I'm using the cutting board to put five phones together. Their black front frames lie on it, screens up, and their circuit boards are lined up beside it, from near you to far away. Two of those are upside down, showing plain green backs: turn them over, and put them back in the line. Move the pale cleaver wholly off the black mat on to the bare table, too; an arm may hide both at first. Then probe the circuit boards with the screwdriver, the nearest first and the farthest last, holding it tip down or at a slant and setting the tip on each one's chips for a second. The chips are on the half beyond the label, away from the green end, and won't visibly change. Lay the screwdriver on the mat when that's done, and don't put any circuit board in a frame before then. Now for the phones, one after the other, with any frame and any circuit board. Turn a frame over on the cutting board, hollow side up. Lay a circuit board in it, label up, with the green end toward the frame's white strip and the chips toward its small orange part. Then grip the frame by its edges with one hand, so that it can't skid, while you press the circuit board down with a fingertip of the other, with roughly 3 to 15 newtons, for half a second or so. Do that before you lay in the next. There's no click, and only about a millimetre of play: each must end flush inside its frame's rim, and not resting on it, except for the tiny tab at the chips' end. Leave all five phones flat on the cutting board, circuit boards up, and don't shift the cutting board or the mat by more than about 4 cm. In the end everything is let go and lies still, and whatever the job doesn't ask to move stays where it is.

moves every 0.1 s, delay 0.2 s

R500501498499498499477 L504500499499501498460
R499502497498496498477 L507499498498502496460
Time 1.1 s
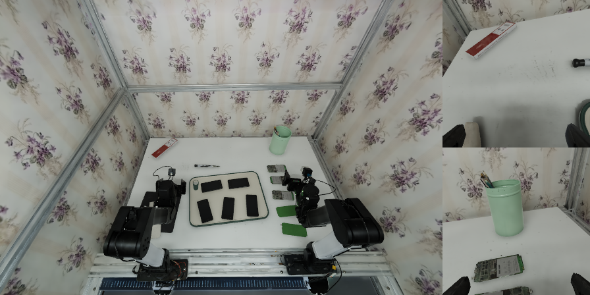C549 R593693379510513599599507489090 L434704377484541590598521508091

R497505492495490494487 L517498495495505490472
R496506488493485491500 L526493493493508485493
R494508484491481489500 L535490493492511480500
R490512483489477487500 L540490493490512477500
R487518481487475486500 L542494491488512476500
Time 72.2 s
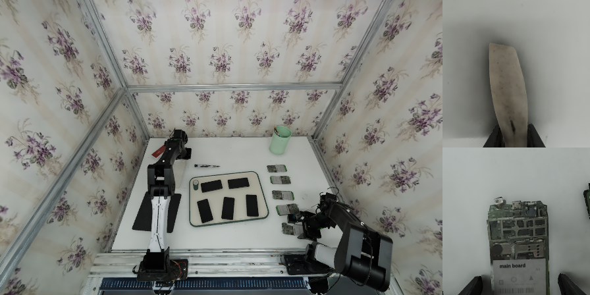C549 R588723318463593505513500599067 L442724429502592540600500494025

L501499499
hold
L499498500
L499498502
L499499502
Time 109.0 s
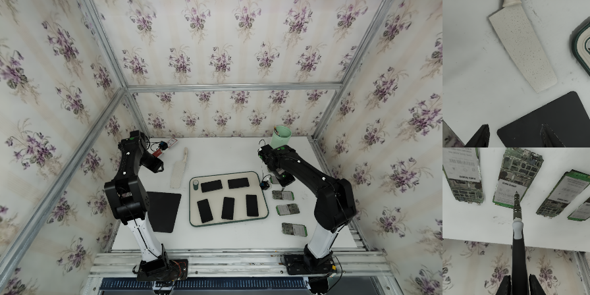C549 R578689364550585515470501595016 L418691385517596524583499444046

R492502501
R494500499
R495499499
R495499499
R495499499
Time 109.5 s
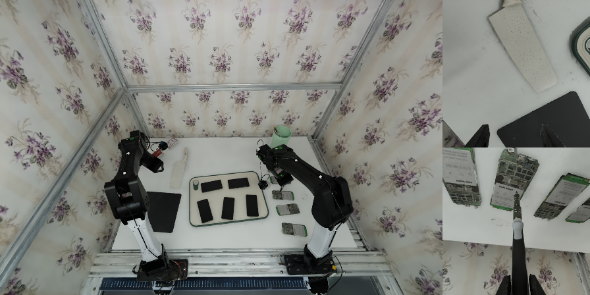C549 R577690365550585515470501595016 L418691385517596524583499444046

R495499500
R497499499
R499506499
R500512498
R501513499
R501515499
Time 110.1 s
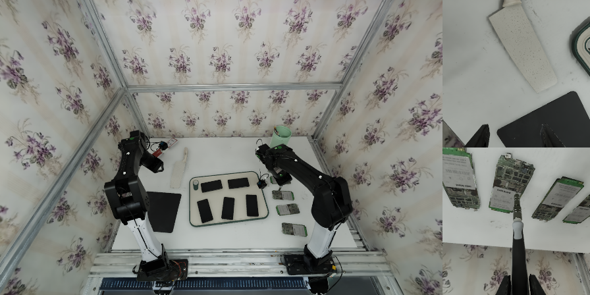C549 R576690365549586515471500596016 L418691385517596524583499444046

R500515500
R500515501
R500515501
R500515501
R500514501
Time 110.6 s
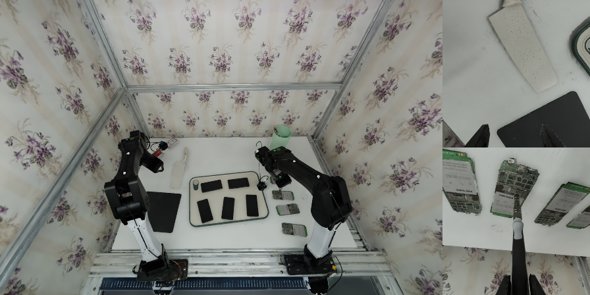C549 R576694365549586514471501596016 L418691385517596524583499444046

R500511501
R500509501
R500507500
R501507500
R501506499
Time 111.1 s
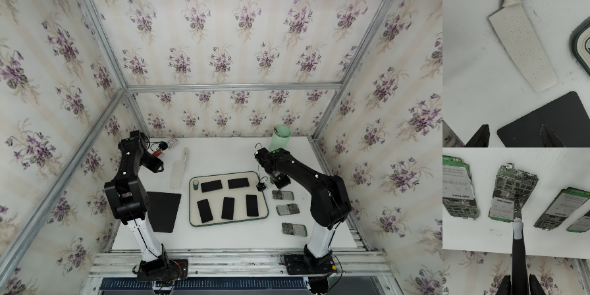C549 R576696365549586514471501596016 L418691385517596524583499444046

R501506499
R501505499
R501504500
R501504500
R501504500
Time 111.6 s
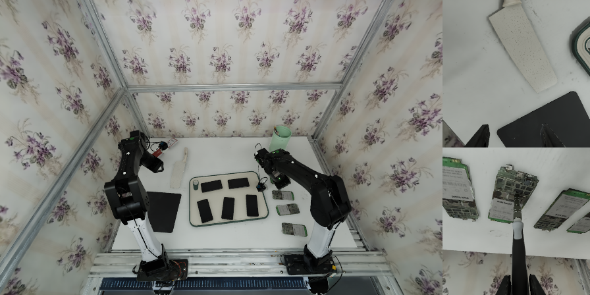C549 R576697365549586515470501596016 L418691385517596524583499444046

R501504500
R501504500
R501504500
R501504500
R501504500
R501504500
R501504500
R501504500
R501504500
R501504500
R501504500
R501504500
R501504500
R501500500
R501496500
R501496500
R501496500
R501496500
R501496500
R501482500
R501469500
R504459505
R509457508500501499490
R519471515498502498490
R528487523496503497490
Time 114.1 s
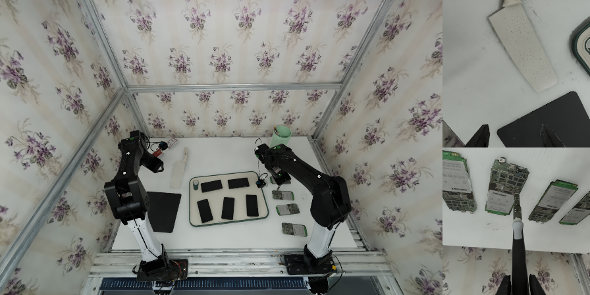C549 R575687368547586517471497596016 L418691385517596524583499444046

R531499526495503497490
R530504530496502497490
R528503532498501498490
R527502534499501498490
R519501525
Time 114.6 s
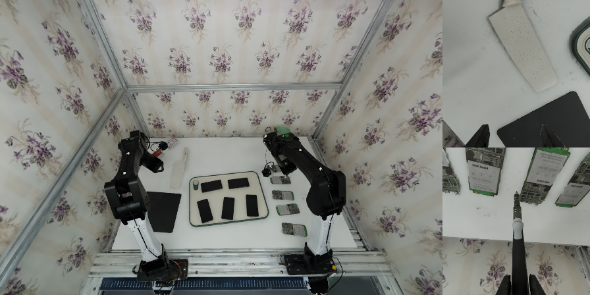C549 R585686378549586511478500598016 L418691385517596524583499444046

R516505521
R514508517500499498490
R511506517
R509503514
R506498510503499499490
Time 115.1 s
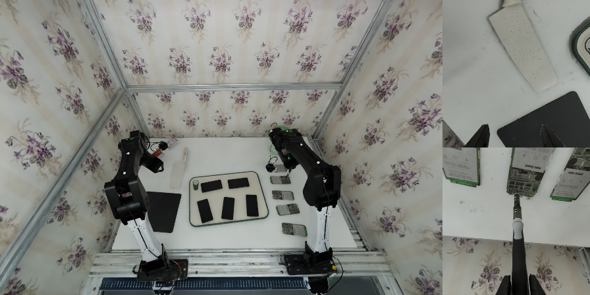C549 R591690385550587508480503598016 L418691385517596524583499444046

R504495508503498499490
R504495506503499498490
R504495505502499498490
R504495505
R504495504
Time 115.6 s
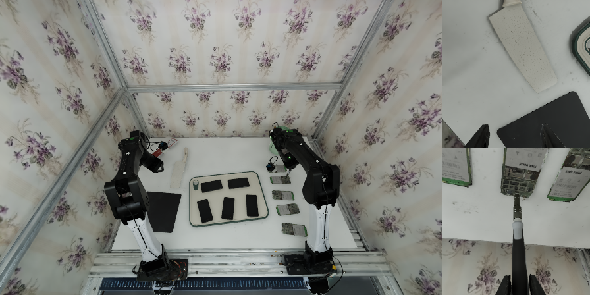C549 R591691387549587508480502598016 L418691385517596524583499444046

R504495504
R503503503
R502509502
R500511500
R500514498
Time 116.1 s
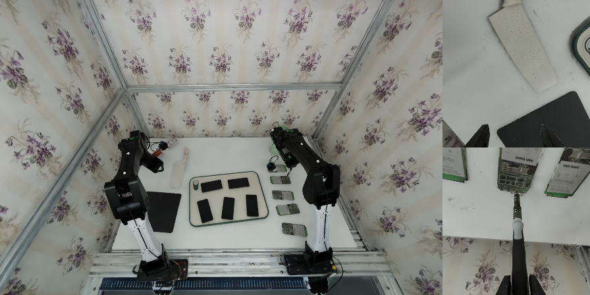C549 R592690389551586511479500598016 L418691385517596524583499444046

R500513498
R500513498
R500513497
R500514497
R500512497
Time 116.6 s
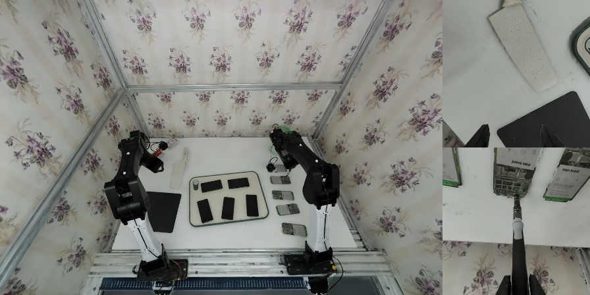C549 R592694389551586511479500598016 L418691385517596524583499444046

R500510497
R500508497
R500506497
R500505497
R500505496
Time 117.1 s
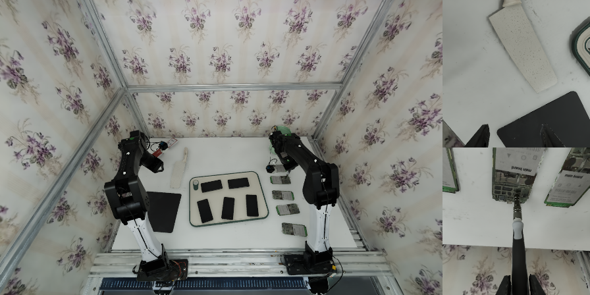C549 R592697389551586511479500598016 L418691385517596524583499444046

R500505496
R500505495
R500505495
R500504495
R500504496
R500504496
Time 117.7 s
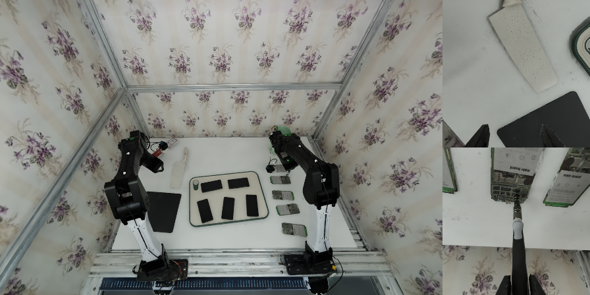C549 R592697389551585512479499598016 L418691385517596524583499444046

R500504496
R500504496
R501504496
R501504496
R501504496
R501504496
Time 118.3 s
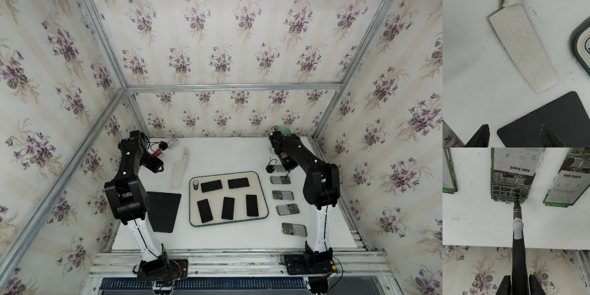C549 R592697389551585512479499598016 L418691385517596524583499444046

R501504496
R500504497
R500504497
R501504497
R501504497
R501504497
R501500496
R500496496
R500496497
R500496497
R500496497
R500496497
R500483498
R500470499
R495462506502499502490
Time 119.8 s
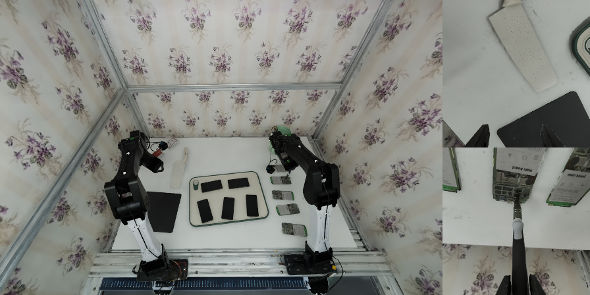C549 R593696387552585510479502598016 L418691385517596524583499444046

R492460510504498502490
R483475518504495502490
R474491525504492502490
R471501528503490503490
R465505532505488503490
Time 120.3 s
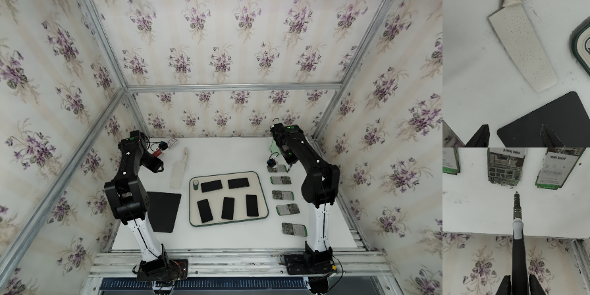C549 R592686391551585513478499598016 L418691385517596524583499444046

R466503533507488504490
R469501533508489504490
R474498528509492504490
R479496523508494504490
R485494517507495503490
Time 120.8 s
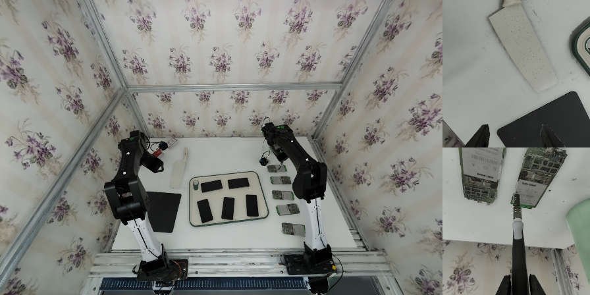C549 R582691401548585519466498594016 L418691385517596524583499444046

R487492514507496503490
R488491513507497503490
R489491511506497503490
R489491510506497503490
R489491510506497503490
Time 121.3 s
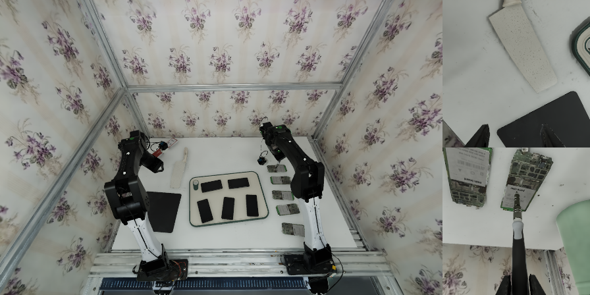C549 R581692403548585521465496594016 L418691385517596524583499444046

R490492509505498503490
R493492507504499502490
R497500505503500502490
R500511501
R501514499
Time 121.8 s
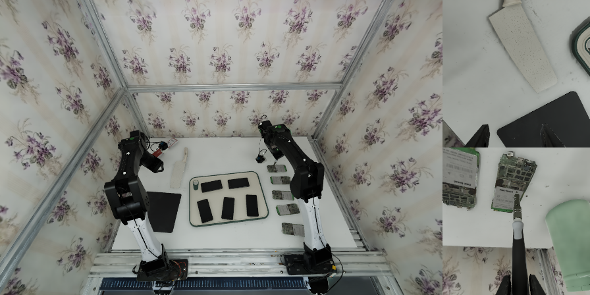C549 R578690405545585527463491592016 L418691385517596524583499444046

R502513497
R502507499
R502508498
R502505498
R502504498
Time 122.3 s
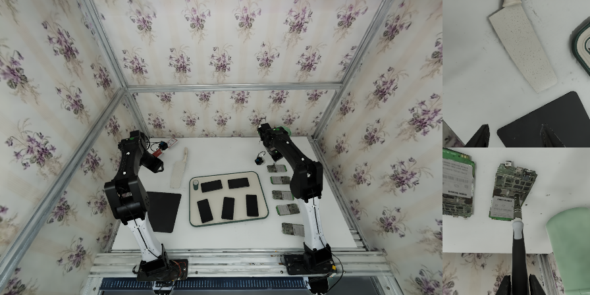C549 R578695406545586526463492592016 L418691385517596524583499444046

R502503498
R503504497
R502505497
R502505497
R502505497
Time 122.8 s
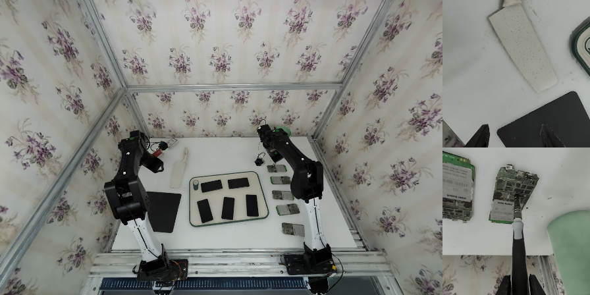C549 R578697406545586526462491592016 L418691385517596524583499444046

R502505498
R502505498
R502505498
R502505498
R502505498
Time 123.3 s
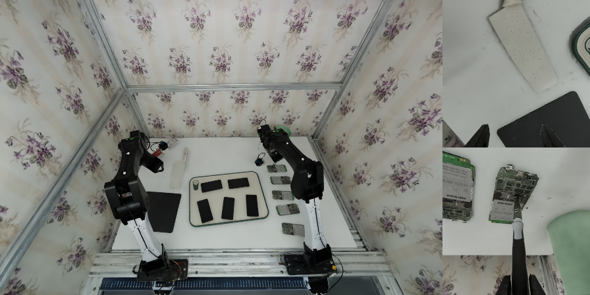C549 R578697405545585527462491592016 L418691385517596524583499444046

R502504498
R502504498
R502504498
R502504498
R501504498
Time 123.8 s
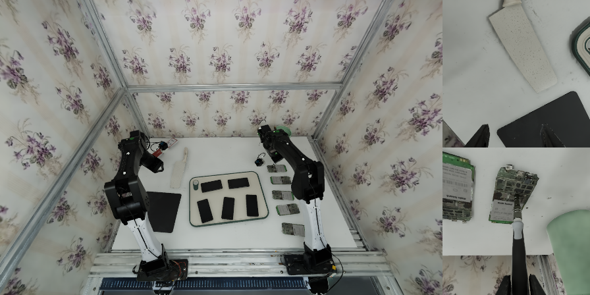C549 R578697405545585527462490592016 L418691385517596524583499444046

R501504498
R501504499
R501504499
R501504498
R500504499
R500504498
R500504498
R500504499
R500504499
R501500499
R500495499
R500495499
R500495500
R500496499
R500496499
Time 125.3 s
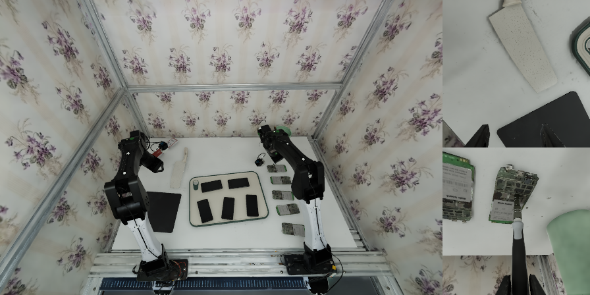C549 R578697405545585527462490592016 L418691385517596524583499444046

R500489499
R500483499
R500463499501500500490
R501443499504500500490
R501433499509500501490
R501434495510500500490
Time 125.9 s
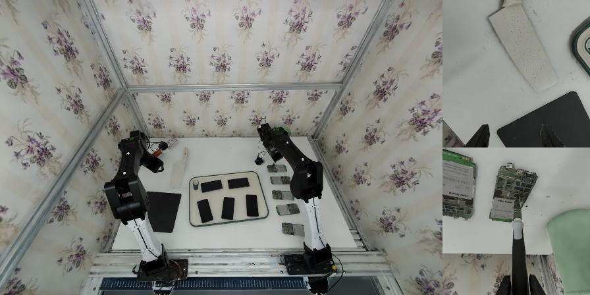C549 R577693406544586527462491592016 L418691385517596524583499444046

R492453486507501503490
R481459482508502507490
R467470479507503511490
R457472476507503515490
R455473475507503517490
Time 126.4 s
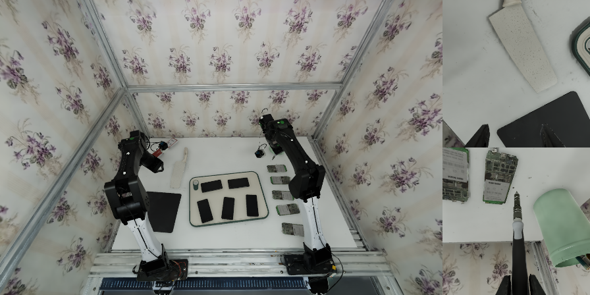C549 R573680405540586532464483592016 L418691385517596524583499444046

R456475475506504518490
R457477476505505518490
R456478477504505519490
R468478482504504515490
R468478481503504515490
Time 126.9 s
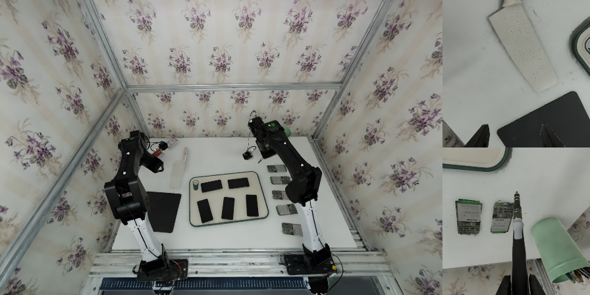C549 R555680397526592531470477593016 L418691385517596524583499444046

R466478480503505516490
R460478478502505517490
R467477482503503514490
R466477482503504515490
R465478482502505515490
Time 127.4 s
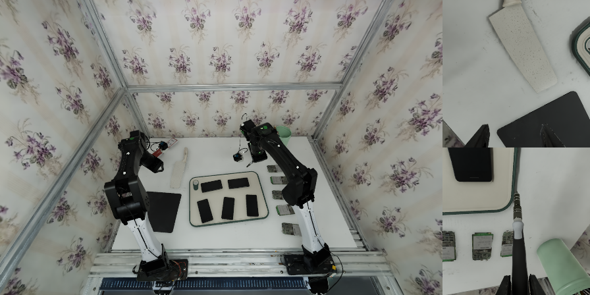C549 R543682392515595527477476594016 L418691385517596524583499444046

R459480481502505517490
R465479484502503514490
R463481484502504515490
R462483484501505515490
R456485483500505516490
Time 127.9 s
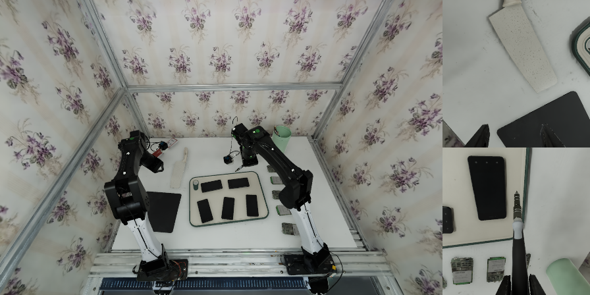C549 R530683385503597523484478596016 L418691385517596524583499444046

R464485487501504514490
R461488488501504514490
R460492489500505514490
R454495487499505515490
R460495489499504513490
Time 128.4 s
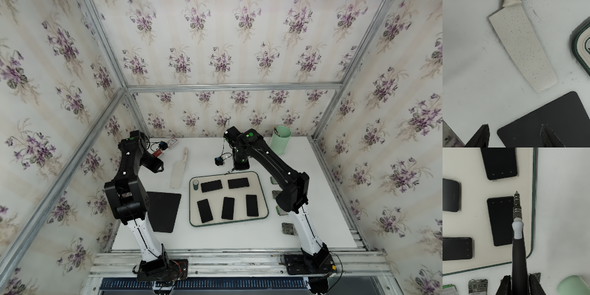C549 R518682379493598520491479597016 L418691385517596524583499444046

R458494489500504514490
R457492489500505515490
R452492488501506516490
R460493489501504513490
R459497488500504514490
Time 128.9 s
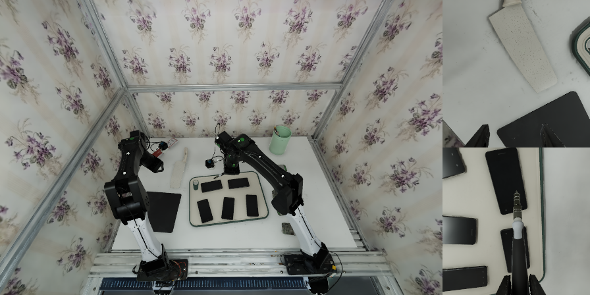C549 R505685374484597517497482598016 L418691385517596524583499444046

R457498489500505515490
R452498488501506517490
R457489491503505516490
R454487490503505518490
R453483491504505520490
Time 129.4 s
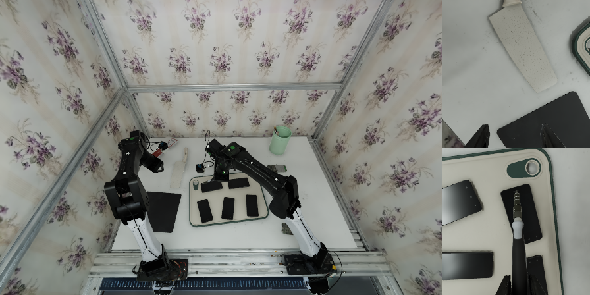C549 R491692367475596515504486599016 L418691385517596524583499444046

R449485489504506521490
R457478492504504519490
R453470492505504521490
R451470492505505523490
R447476490504506523490
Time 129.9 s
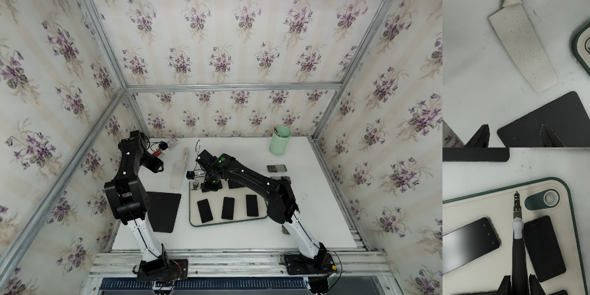C549 R478697361466593515510488599016 L418691385517596524583499444046

R455475490504504520490
R451470490504504522490
R450474491504505522490
R447480490503505522490
R455480492503504519490
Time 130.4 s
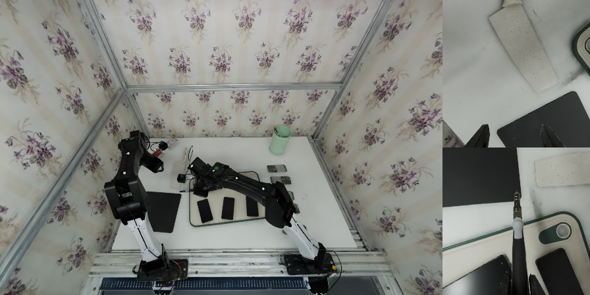C549 R466699357455587518517489598016 L418691385517596524583499444046

R453484491503504519490
R452489492502505519490
R447491490502506520490
R456489493503505518490
R455486492503505519490
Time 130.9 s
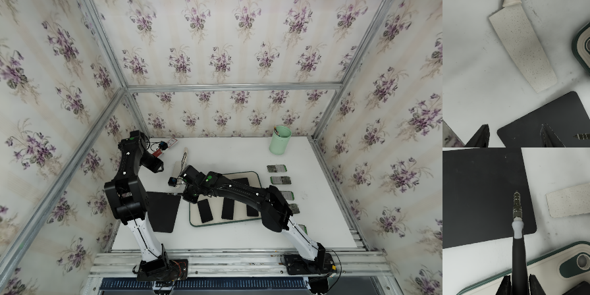C549 R453700351444580520523492597016 L418691385517596524583499444046

R452481494504506521490
R446482494504506522490
R454482495504505519490
R454484494503505520490
R455482495504505521490
